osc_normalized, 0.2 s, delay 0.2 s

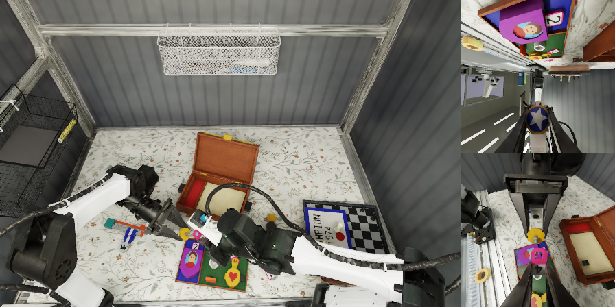R 158 22 182, 36 72 -60, 89 -45 0, 21. L 184 86 161, -40 -79 -47, 90 -44 -3, 33. Camera -122 -49 882, 63 -1 -77, -2 -100 0

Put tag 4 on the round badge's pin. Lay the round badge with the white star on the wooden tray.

[0.001, -0.003, -0.002, 0.000, 0.000, 0.000, 1.00, 0.006, -0.006, 0.005, -0.007, -0.008, 0.006, 1.00]
